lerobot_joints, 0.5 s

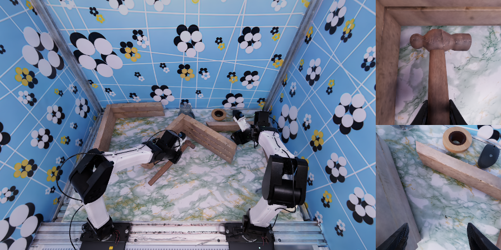R joints -9 96 69 -29 -22 -31, 427 -312 139, 57 28 -78, 46 -89 2, 71. L joints -41 105 67 -17 -1 -2, 349 8 77, 43 -36 -83, -62 -78 1, 26. Camera -118 -59 882, 64 1 -77, 1 -100 -1
{"right_j1.pos": -8.8, "right_j2.pos": 95.8, "right_j3.pos": 68.7, "right_j4.pos": -28.9, "right_j5.pos": -21.6, "right_j6.pos": -30.8, "right_grip.pos": 77, "left_j1.pos": -40.8, "left_j2.pos": 105.0, "left_j3.pos": 67.2, "left_j4.pos": -16.7, "left_j5.pos": -1.0, "left_j6.pos": -2.3, "left_grip.pos": 28}

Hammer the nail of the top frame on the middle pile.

{"right_j1.pos": -17.0, "right_j2.pos": 95.9, "right_j3.pos": 66.3, "right_j4.pos": -25.3, "right_j5.pos": -20.9, "right_j6.pos": -29.5, "right_grip.pos": 78, "left_j1.pos": -40.9, "left_j2.pos": 112.5, "left_j3.pos": 63.1, "left_j4.pos": -3.6, "left_j5.pos": -2.9, "left_j6.pos": -3.3, "left_grip.pos": 0}
